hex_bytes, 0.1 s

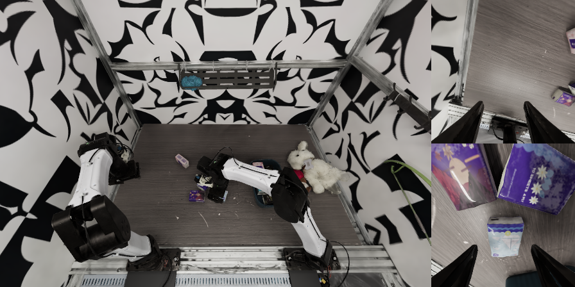R 17 757 312, 1 100 0, 33 0 95, 81. L -362 642 325, -2 99 11, 95 -1 32, 61. Camera 801, 0 78 63, 100 0 0

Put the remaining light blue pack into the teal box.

7FA7FD8298027F880010082A85F8198047F77D94F7
